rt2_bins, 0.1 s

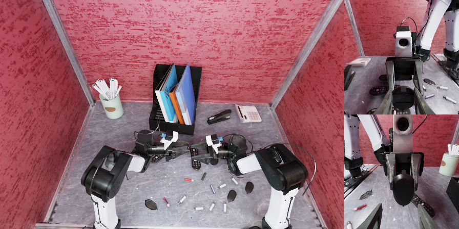R 308 -30 160, -1 100 -1, 100 1 -1, 52. L 313 8 188, 1 -100 0, -100 -1 -1, 33. Camera -111 81 910, 65 -1 -76, -1 -100 1

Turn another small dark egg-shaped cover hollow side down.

0 127 130 128 128 128 128 116 128 128 129 128 127 128 181
